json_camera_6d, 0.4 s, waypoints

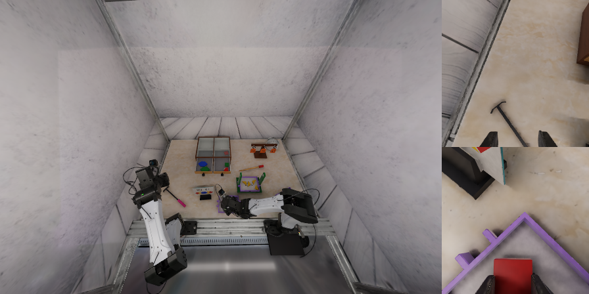R 25 374 826, -42 20 89, 72 -52 46, 32. L -336 172 708, -20 -6 98, 96 -21 18, 34. Camera 902, 0 -65 -76
{"right": {"position": [0.025, 0.374, 0.826], "rotation": [-0.546, -0.834, -0.075, 0.724, -0.515, 0.459], "gripper": 0.032}, "left": {"position": [-0.336, 0.172, 0.708], "rotation": [-0.193, -0.976, -0.100, 0.961, -0.208, 0.181], "gripper": 0.034}}

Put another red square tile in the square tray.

{"right": {"position": [0.027, 0.379, 0.834], "rotation": [-0.555, -0.830, -0.057, 0.730, -0.518, 0.446], "gripper": 0.042}, "left": {"position": [-0.336, 0.172, 0.708], "rotation": [-0.192, -0.976, -0.101, 0.961, -0.208, 0.182], "gripper": 0.034}}
